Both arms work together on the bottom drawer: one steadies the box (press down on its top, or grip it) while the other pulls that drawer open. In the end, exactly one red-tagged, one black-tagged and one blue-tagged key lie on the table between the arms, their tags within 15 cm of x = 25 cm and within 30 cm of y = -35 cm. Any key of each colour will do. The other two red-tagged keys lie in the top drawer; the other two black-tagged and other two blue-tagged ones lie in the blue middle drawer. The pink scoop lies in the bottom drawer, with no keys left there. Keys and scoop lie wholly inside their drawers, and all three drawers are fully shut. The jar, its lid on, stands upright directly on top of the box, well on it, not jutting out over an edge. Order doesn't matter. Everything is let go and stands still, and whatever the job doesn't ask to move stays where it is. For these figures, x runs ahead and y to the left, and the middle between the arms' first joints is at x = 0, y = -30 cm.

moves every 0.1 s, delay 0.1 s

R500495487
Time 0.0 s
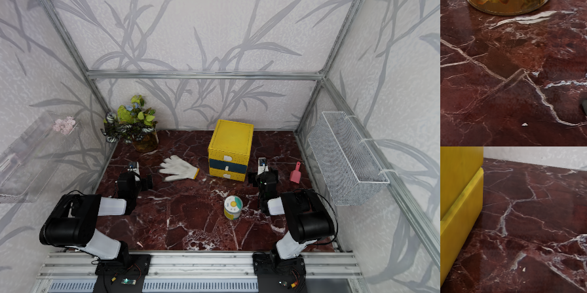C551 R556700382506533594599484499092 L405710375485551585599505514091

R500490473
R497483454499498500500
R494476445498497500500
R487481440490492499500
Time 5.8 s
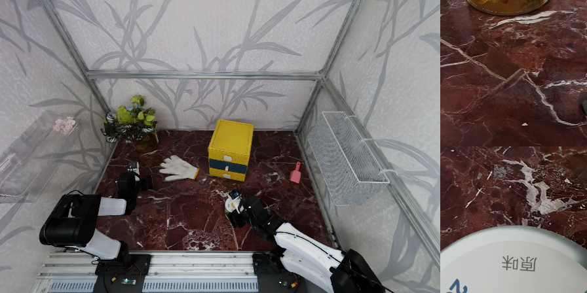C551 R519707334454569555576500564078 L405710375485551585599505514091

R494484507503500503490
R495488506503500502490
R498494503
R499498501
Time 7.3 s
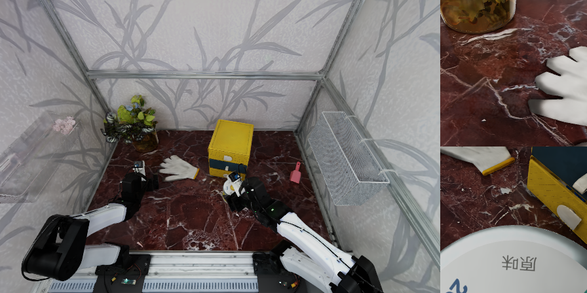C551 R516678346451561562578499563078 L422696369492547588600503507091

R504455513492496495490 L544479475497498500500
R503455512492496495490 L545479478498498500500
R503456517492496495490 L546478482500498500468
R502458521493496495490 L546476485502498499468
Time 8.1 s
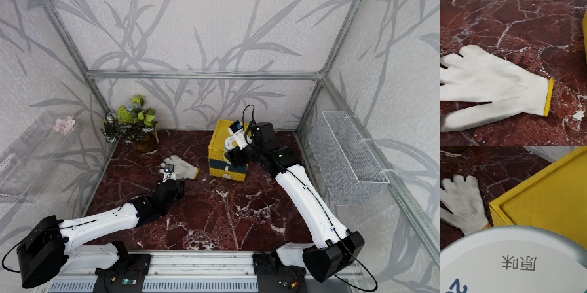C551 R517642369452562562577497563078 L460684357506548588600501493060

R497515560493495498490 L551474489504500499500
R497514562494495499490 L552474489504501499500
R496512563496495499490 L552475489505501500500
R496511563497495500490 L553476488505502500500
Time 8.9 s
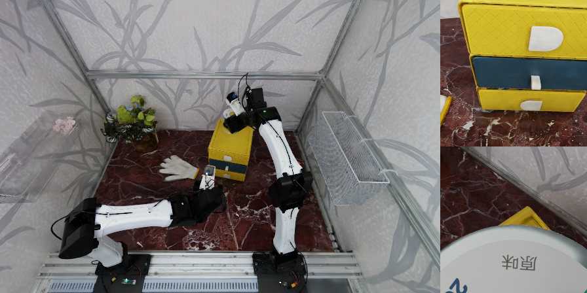C551 R516648410452565559576497565078 L503669347521541589597498478060

R498533500496497501490 L516490497503499502500
R498528499497498501490 L505495500502498502500
R499512499 L498497502502497502500
R500508497 L497496502501497502500
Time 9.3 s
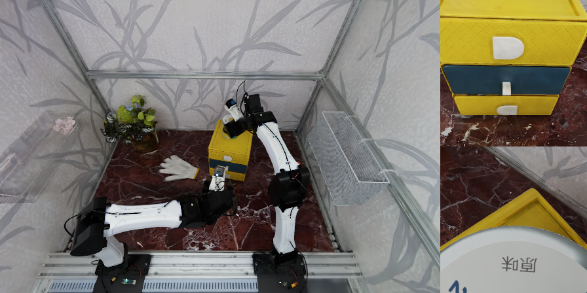C551 R515655411452567556575499566078 L507667346522540589597499476060

R500508496499498501514 L498496502501497501500
R500508495498498500514 L498496502501497501500
R500508495498498500513 L498498501
R501511493496499500500
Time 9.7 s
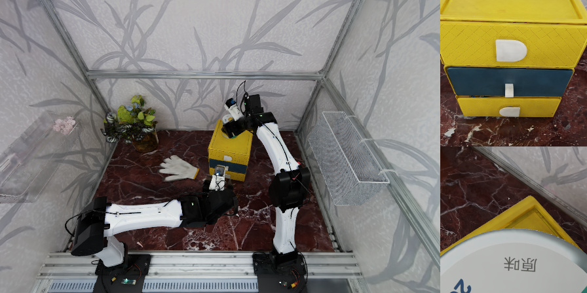C551 R515654412451565558575498566091 L507667346520540590598499478060

R501512493495499500500
R502511495496499500500
R502507497497500500500
R502506497
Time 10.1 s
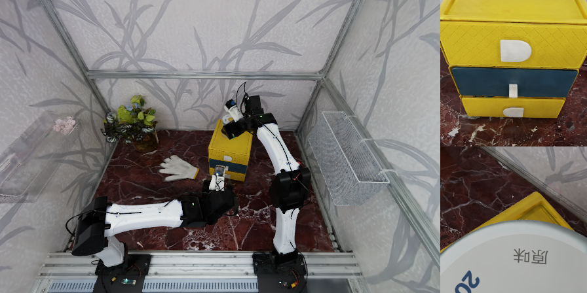C551 R515656411450566556574499567091 L506667346519539590598500479060

R501503498
R500502498
R500502498
R500502498
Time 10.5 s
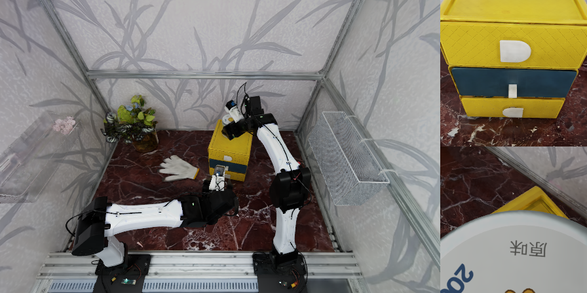C551 R515657411450566555574500567091 L506667346519539590598500479060

hold
hold
hold
hold
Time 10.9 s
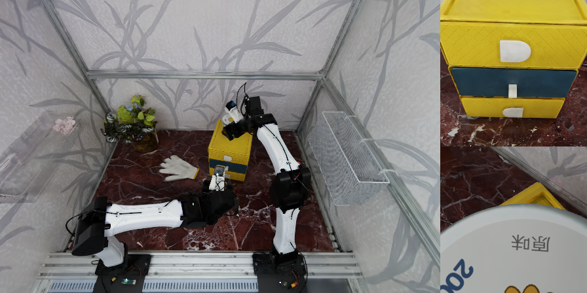C551 R515657410450567555574500567091 L506667346519539590598500479060

hold
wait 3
R508497491 L504504514
R517494482 L507509527
R531488471 L512515544
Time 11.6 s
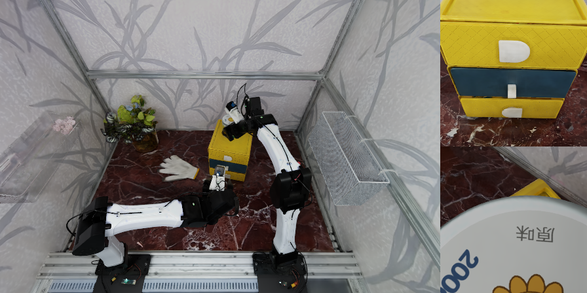C551 R516658408450568554574501567091 L507667347519539590598500479060

R542481466 L514519557500502500500
R548482472 L516515553501503500500
R549486480502497499500 L517509545501504499500
R538495488500496499500 L517501534502505498500
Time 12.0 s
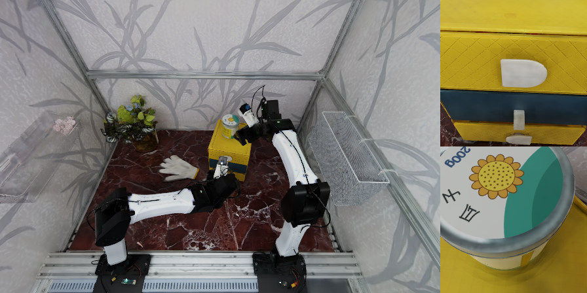C551 R533650398452565559577499564091 L510676365515541590598502482060

R528504491498495499500 L515497531502505497500
R511505493498495500500 L512496528501504498500
R502503496499495500500 L509497527501503499500
R497501498500496500500 L508498522500503499500
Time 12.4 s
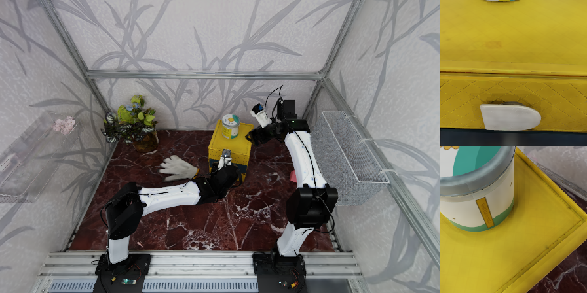C551 R541650396452567557576499565091 L513675374518539590598501481060

R497501499500496500500 L506499518500503500500
R498501499 L504500512
R498500500 L503500508
L502501504
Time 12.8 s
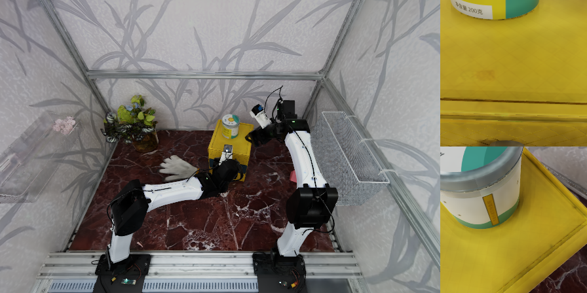C551 R540651396451567556575499567091 L515675377518539590598500480060

L502501504
R500500502 L501501504
R501499503 L501501504
R501500503 L501500504500501500460
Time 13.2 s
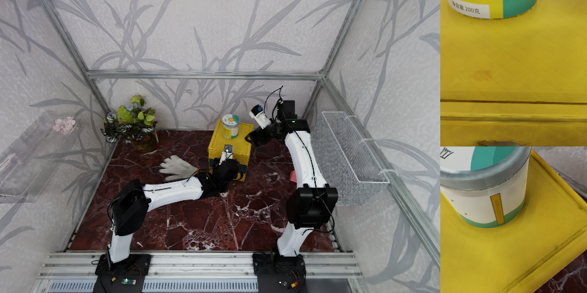C551 R540651395450567555574499568091 L515675377519540590598501479060

R501501503 L500499503500501499460
R501503502 L501499501500501499460
R501504502 L502499500500501499464
R500503502 L501499500500501499464
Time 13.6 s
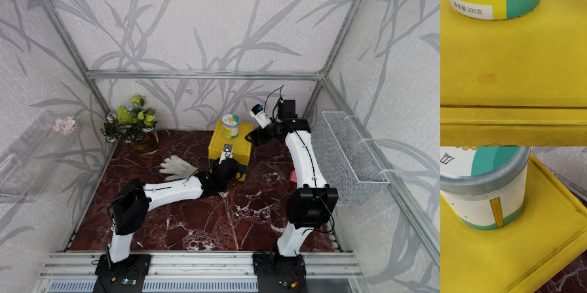C551 R540650395450567555574499568091 L515675378519540590598501479036

R500502501 L501499500500501499464
L500499492
L498499483
L495499470
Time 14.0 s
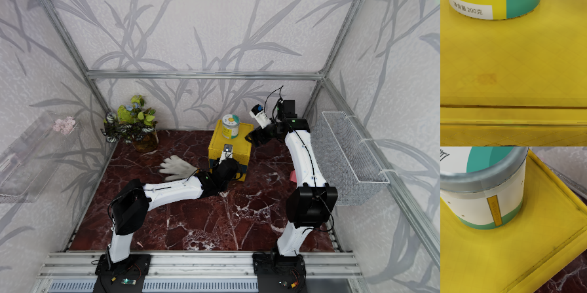C551 R540651396450567555574500568091 L515675378519539590598501479036

L489500461
L487500449
L486500445
L485500442
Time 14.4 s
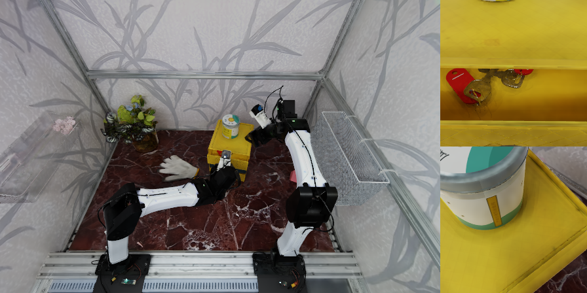C551 R540651396450567555574500568091 L512675369520539590598501478036

L485500441
L485500441
L485500441
L485500448
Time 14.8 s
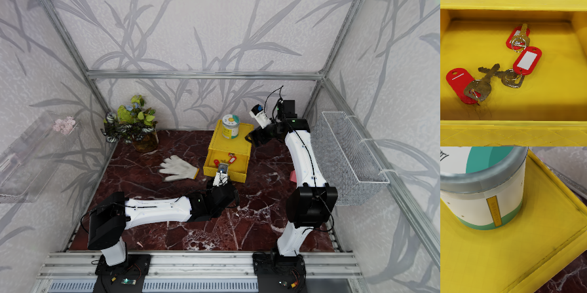C551 R540651396450567555574500568091 L509675351519538590598501479036

L486500454
L489500469
L491500480
L493499488
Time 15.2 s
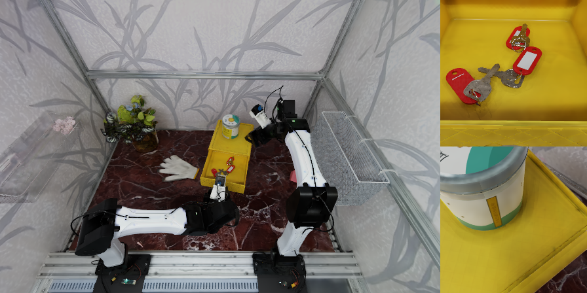C551 R540651396450567555574500568091 L507675342519538590598501479036

L493500490
L494500490
L494500490
L494500491
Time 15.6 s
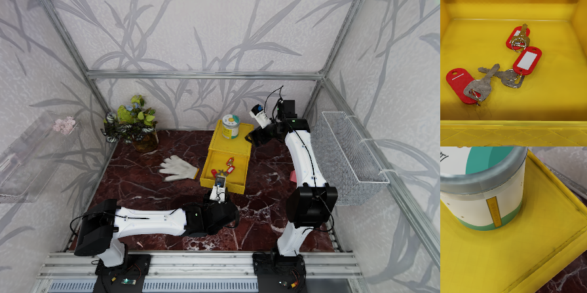C551 R540651396450567555574499568091 L507675340519538590598501479036

L495500495
L497500499
L498500501
L498500501
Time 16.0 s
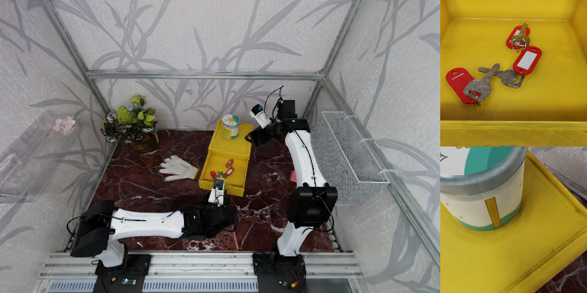C551 R540651396450567555574499568091 L506675339520539590598501478036

L498500501
L499500501
L499500502
hold
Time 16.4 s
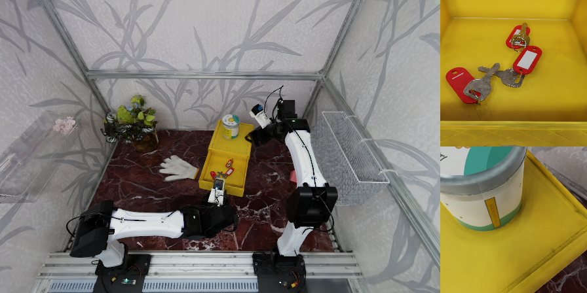C551 R540651396450567555574499568091 L506675339520539590598501478036

L500500501500500500516
L500500500500500500516
L500500500500500500515
hold
L498499501
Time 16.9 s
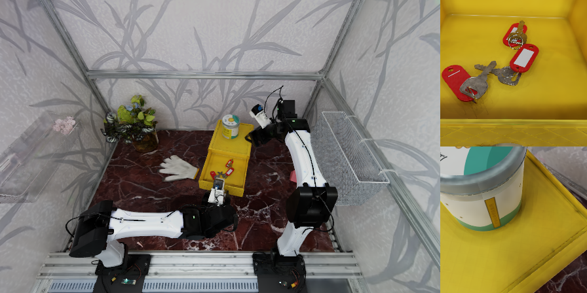C551 R540651396450567555574499568091 L506676338521540589597499477051

L499499501
L499499501
L499499502
L499499502
L499499502
L498489493500499501500
L497479484498500501500
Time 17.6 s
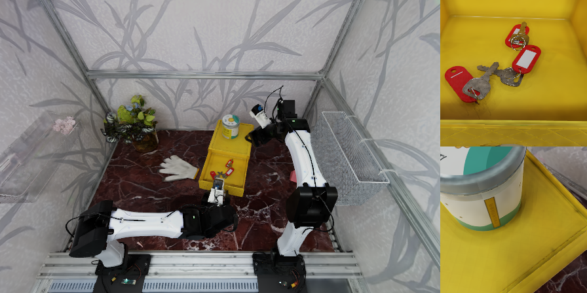C551 R540651396450567555574499568091 L505676338520540590598501478051

L498458491488501503500
L500441499479502503500
L502452517471507506488
L499485529466513513488
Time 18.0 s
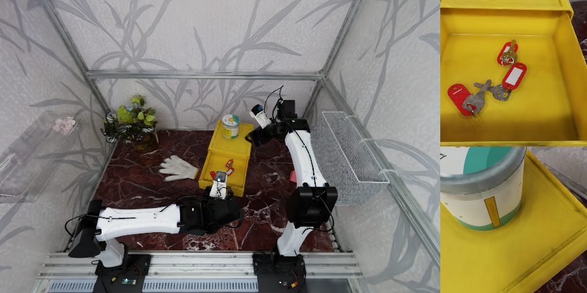C551 R540651396450567555574499568091 L508652339524547585597493477046

L501530533462522523492
L510550530461529526500
L513545518464529521500
L513532509469527514500
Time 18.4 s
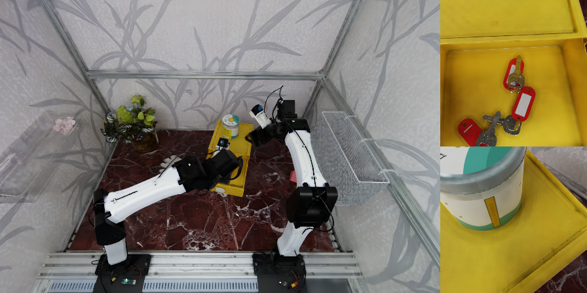C551 R540651396450567555574499568091 L508655355523572566595500467039

L508522495478521509500
L504518488485515506500
L502516484490510505500
L504512489493506502500
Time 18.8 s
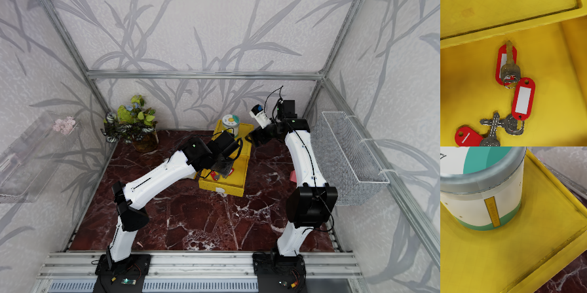C551 R540651396450567555574499568091 L509659358525584548588501453039

L506509493495504500500
L507507495496503500500
L506507497497502500500
L505505498
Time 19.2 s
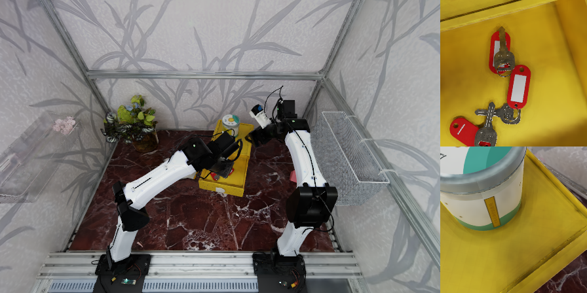C551 R540651396450567555574499568091 L509661356525586543587500450039

L503503499
hold
hold
hold
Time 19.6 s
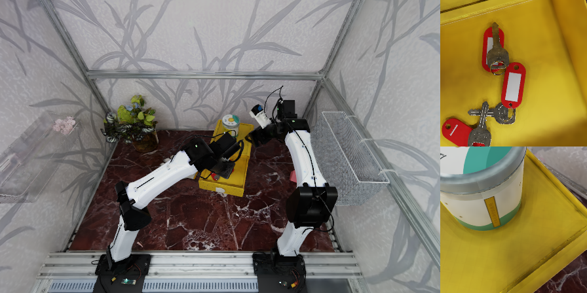C551 R540651396450567555574499568091 L510662355525587542586499449039

hold
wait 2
L505511510501500500506
L510522519502500500506
L515534527
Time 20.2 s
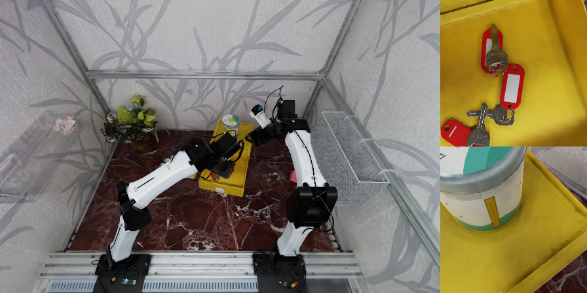C551 R540651396450567555574499568091 L511662356526587542586499449042

L518543531
L512540527502499500500
L507534519503499499500
L503518510503500498500
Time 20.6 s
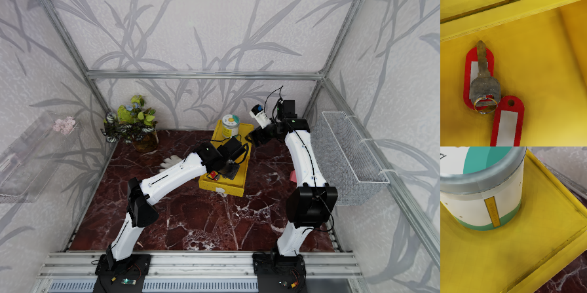C551 R540651396450567555574499568091 L515676362524588542586501449044

L503502508504500496500
L503489508504499495500
L500489506503499496500
L498490504503499497500
